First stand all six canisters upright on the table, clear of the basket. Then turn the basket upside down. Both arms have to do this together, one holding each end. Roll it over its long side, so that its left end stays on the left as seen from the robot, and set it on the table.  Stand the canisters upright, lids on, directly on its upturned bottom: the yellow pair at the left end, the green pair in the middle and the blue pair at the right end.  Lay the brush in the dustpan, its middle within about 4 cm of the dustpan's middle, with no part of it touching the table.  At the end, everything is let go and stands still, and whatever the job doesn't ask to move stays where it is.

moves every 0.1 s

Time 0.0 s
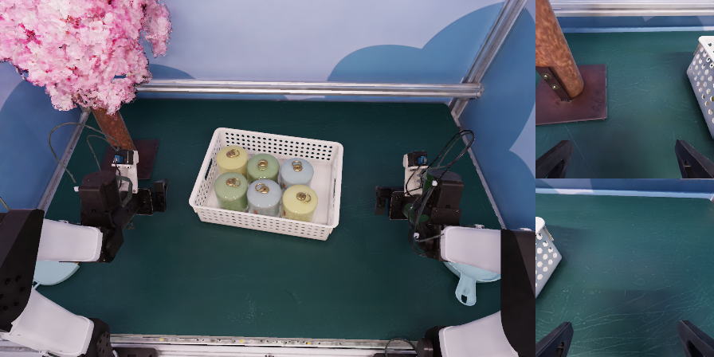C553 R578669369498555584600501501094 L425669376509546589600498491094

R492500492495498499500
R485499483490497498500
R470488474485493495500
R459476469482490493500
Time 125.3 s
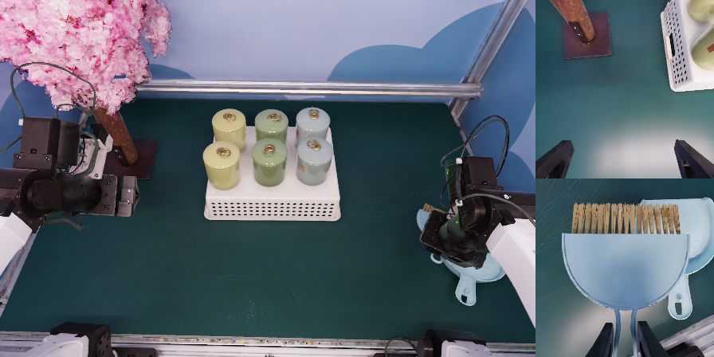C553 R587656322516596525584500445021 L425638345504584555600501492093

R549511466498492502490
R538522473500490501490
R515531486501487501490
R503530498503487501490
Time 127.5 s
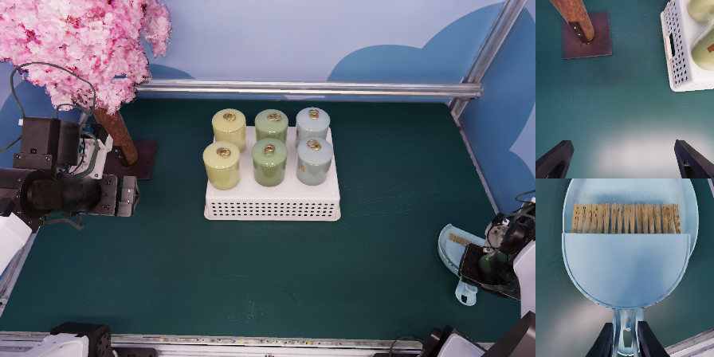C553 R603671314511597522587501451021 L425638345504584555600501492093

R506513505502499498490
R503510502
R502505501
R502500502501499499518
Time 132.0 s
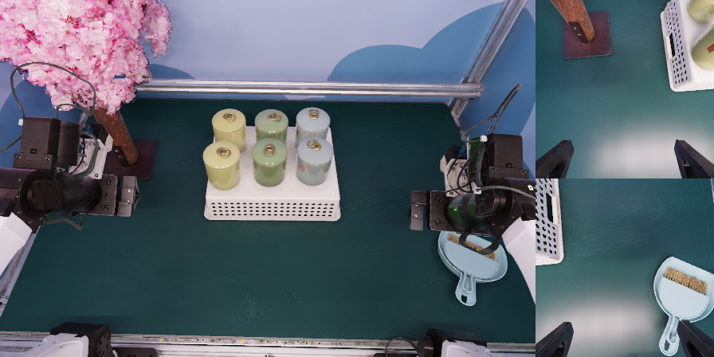C553 R581644335505589545599501487093 L425638345504584555600501492093

done
